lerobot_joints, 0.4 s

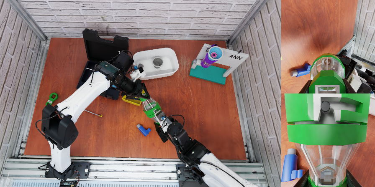R joints 43 55 17 -1 7 0, 225 -126 85, 63 43 -64, 61 -79 7, 44. L joints -32 122 108 -63 47 -26, 318 -46 169, -27 -70 -66, -11 -66 75, 44. Camera 67 -30 911, 34 0 -94, 2 -100 1
{"right_j1.pos": 42.9, "right_j2.pos": 55.2, "right_j3.pos": 16.6, "right_j4.pos": -0.7, "right_j5.pos": 6.5, "right_j6.pos": -0.2, "right_grip.pos": 50, "left_j1.pos": -31.9, "left_j2.pos": 121.5, "left_j3.pos": 108.2, "left_j4.pos": -63.0, "left_j5.pos": 47.1, "left_j6.pos": -25.5, "left_grip.pos": 49}

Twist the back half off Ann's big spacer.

{"right_j1.pos": 42.8, "right_j2.pos": 55.3, "right_j3.pos": 16.5, "right_j4.pos": -1.1, "right_j5.pos": 6.1, "right_j6.pos": -0.8, "right_grip.pos": 0, "left_j1.pos": -26.8, "left_j2.pos": 125.9, "left_j3.pos": 120.4, "left_j4.pos": -74.5, "left_j5.pos": 48.7, "left_j6.pos": -18.3, "left_grip.pos": 0}
